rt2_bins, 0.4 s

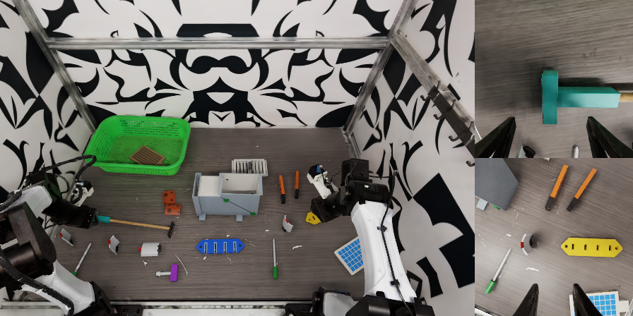R 261 -307 175, 38 17 -91, 42 -91 0, 32. L 283 446 36, 17 -6 -98, -16 -99 3, 72. Camera -108 -57 884, 62 -1 -79, -1 -100 1

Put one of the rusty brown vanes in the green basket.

0 128 128 128 128 128 128 165 140 102 142 128 130 127 51
